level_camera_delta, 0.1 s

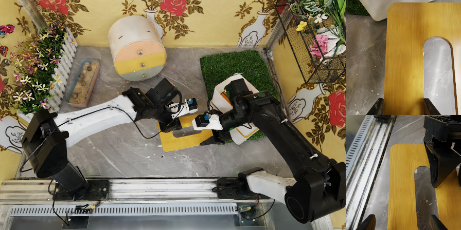R 109 660 266, -70 70 -13, -21 -3 98, 65. L 31 699 331, 51 85 11, 23 -1 -97, 44. Camera 846, 2 89 46, 100 -2 0

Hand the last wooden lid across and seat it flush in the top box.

R501501497498500500499 L503487500503501496487
